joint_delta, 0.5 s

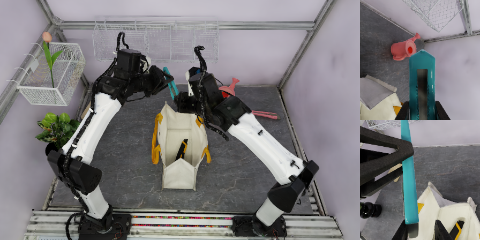R joints 42 97 107 -46 2 34, 362 14 345, 63 52 -58, 29 -85 -44, 30. L joints -21 102 113 -43 27 -55, 435 57 367, 54 -69 -48, 3 -55 83, 27. Camera -106 6 921, 55 1 -83, 2 -100 0

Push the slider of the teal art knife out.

R477555575495496494499 L494497502484516501473
